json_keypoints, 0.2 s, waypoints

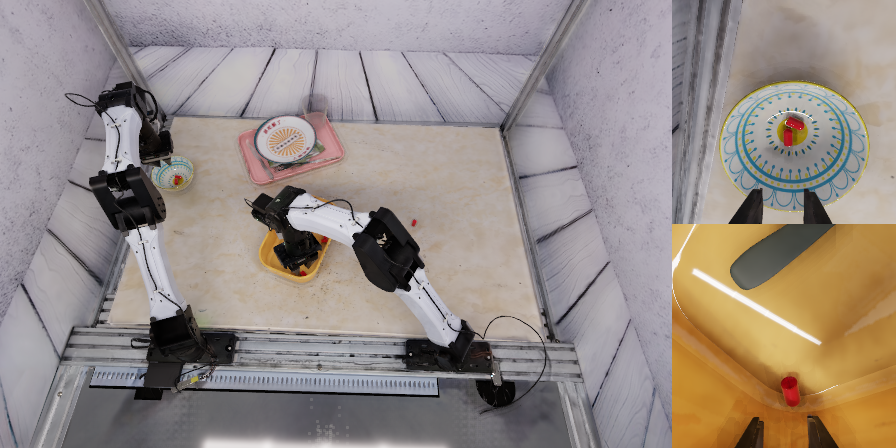R 205 58 47, -19 -4 -98, 55 -83 -7, 24. L 484 461 109, 13 4 -99, 30 -95 0, 21. Camera -165 -37 951, 48 1 -87, 3 -100 1
{"right": {"points": [227.1, 62.9, 164.7, 192.4, 76.2, 48.5, 216.6, 39.7, 45.3]}, "left": {"points": [468.8, 455.9, 227.7, 490.4, 441.1, 108.8, 478.0, 480.6, 108.8]}}

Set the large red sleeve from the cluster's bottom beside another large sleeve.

{"right": {"points": [229.0, 65.8, 140.4, 196.6, 80.8, 23.9, 220.3, 45.1, 20.6]}, "left": {"points": [468.7, 456.0, 227.6, 490.3, 441.1, 108.7, 477.9, 481.0, 108.8]}}
